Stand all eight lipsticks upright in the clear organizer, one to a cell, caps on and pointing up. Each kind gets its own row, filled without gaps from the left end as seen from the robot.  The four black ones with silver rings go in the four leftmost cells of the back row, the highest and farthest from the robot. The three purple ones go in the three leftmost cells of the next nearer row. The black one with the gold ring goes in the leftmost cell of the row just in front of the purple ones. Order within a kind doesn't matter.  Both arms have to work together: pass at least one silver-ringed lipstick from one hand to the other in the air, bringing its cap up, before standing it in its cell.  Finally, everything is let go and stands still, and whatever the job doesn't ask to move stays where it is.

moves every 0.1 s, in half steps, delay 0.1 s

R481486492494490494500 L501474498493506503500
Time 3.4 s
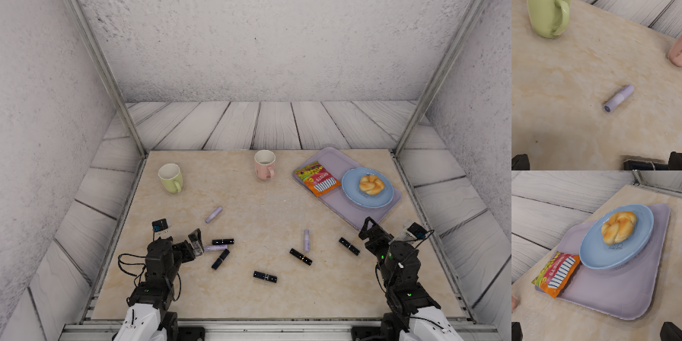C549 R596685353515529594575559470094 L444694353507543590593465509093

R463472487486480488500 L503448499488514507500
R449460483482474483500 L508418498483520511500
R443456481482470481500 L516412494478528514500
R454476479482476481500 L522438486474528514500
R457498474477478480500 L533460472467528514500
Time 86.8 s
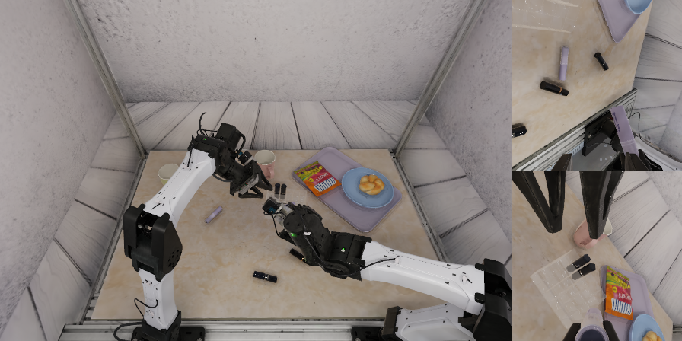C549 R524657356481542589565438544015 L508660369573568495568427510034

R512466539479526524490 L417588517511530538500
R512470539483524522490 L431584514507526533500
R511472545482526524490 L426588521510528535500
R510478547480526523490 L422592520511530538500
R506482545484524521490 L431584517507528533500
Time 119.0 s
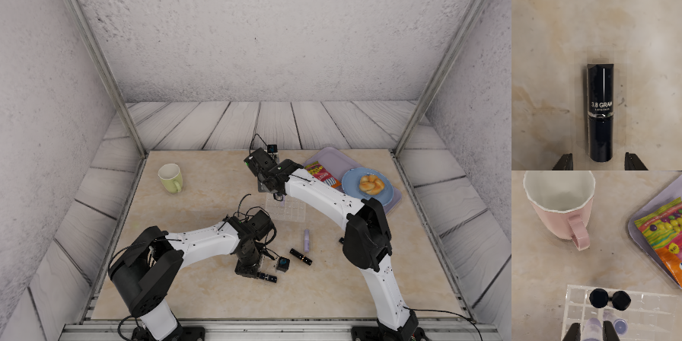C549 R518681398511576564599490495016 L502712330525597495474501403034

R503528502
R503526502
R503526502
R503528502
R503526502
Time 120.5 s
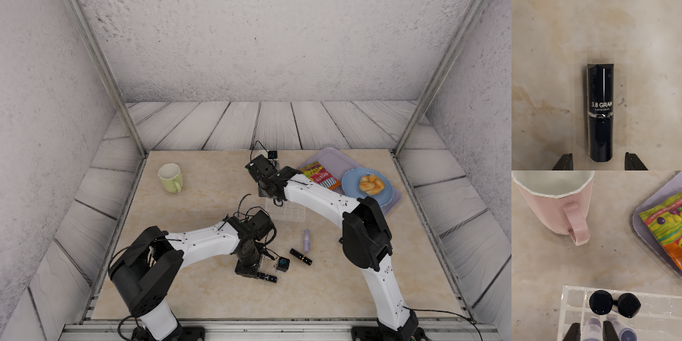C549 R518688398511576564599490494016 L502712330525597495474501403034

R494484494498498499490
R494486494
R496486492
R493482493
R492484490498496499490
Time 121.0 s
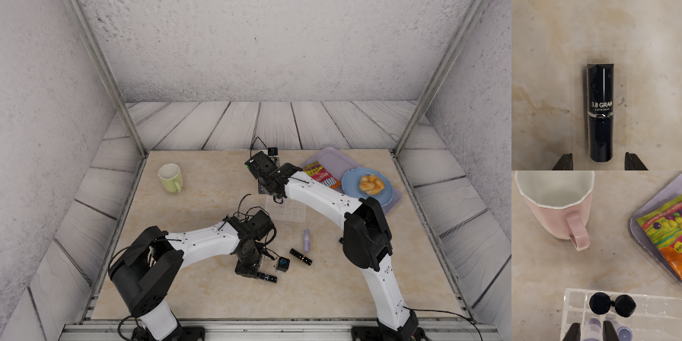C549 R518684399511576565599491494016 L502712330525597495474501403034

R491488489
R490490486497496498490
R488484485497496498490
R486484488
R491496492
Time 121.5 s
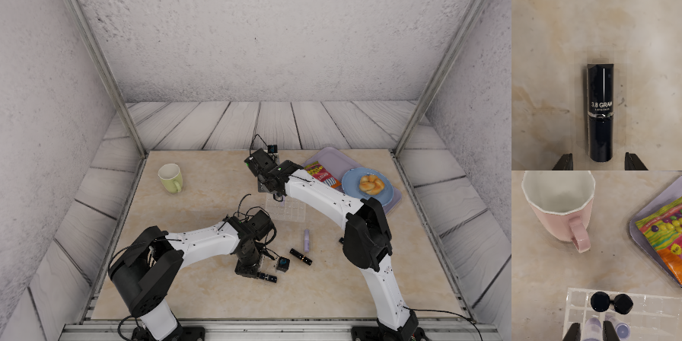C549 R518681398510575565599491494016 L502712330525597495474501403034

R497510493
R501520496
R502526497
R504528501497500498490
R503526502
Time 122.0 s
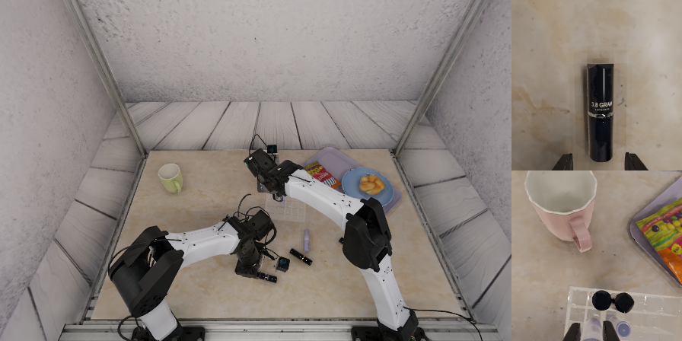C549 R517682398510576565599491494016 L502712330525597495474501403034

R503522502
R503524502
R505524503
R505520503
R503522502498500499490
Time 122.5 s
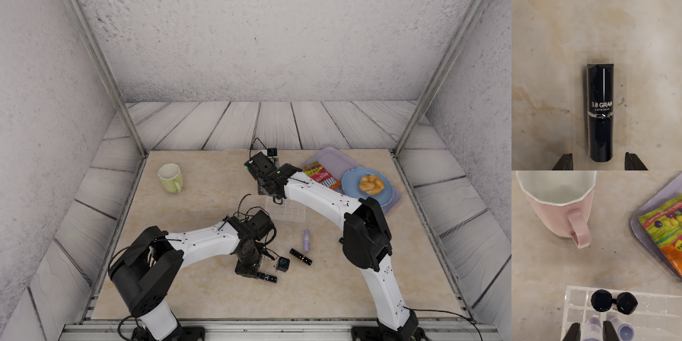C549 R518685398511576564599491494016 L502712330525597495474501403034

R502522501
R502522501
R504528501
R504530501
R504524501
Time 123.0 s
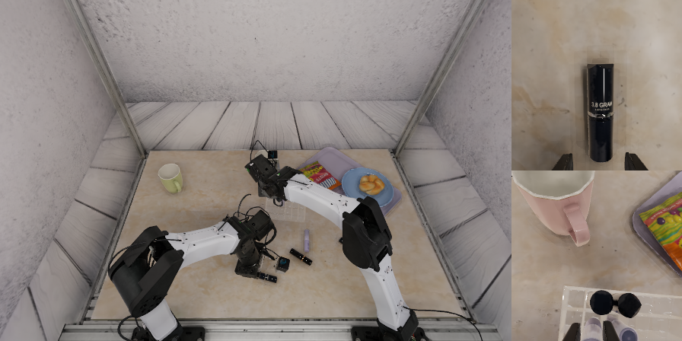C549 R518689398511576564599491494016 L502712330525597495474501403034

R503520502
R502522501
R502524501
R502520501
R503518499
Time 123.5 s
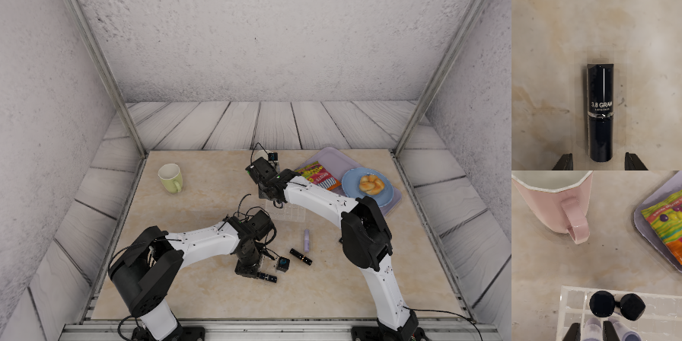C549 R518691398511576564599491494016 L502712330525597495474501403034

R503516499
R503516499
R503514499
R504514498
R504514498
R504514498
R504512498
R504512498
R504514498
R504512498
R504512498
R504512498
R504512498
R504512498
R503512499
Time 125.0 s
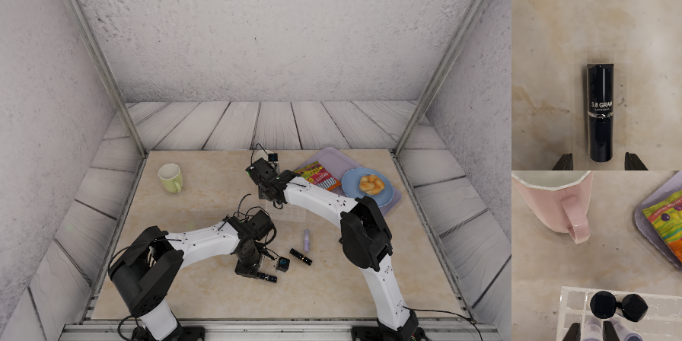C549 R518692398511576565599491494016 L502712330525597495474501403034

R501510498
R498508499
R498508499
R498508499
R498508499
R498508499
R498508499
R498508499
R501510496 L502514501
R502514494500498500490 L503526502
R502522494 L503540502
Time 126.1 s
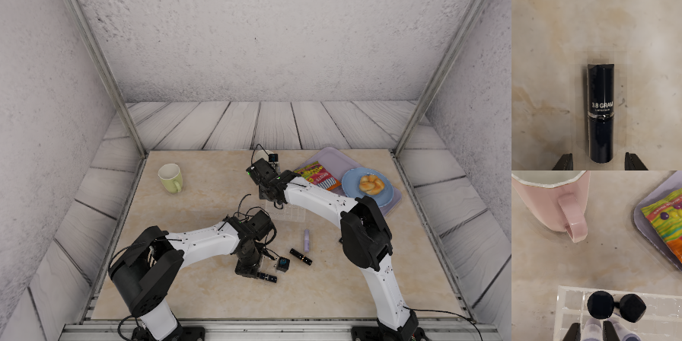C549 R519693398511576564599491494016 L502713330525597495474501403034

R499520497 L505544503
R498516499505500503490 L506538506501502498500
R498518499507500504490 L506532506501502498500
R497514501507500504504 L499526509499500502492
R497510501504500505500 L489528509498496503492
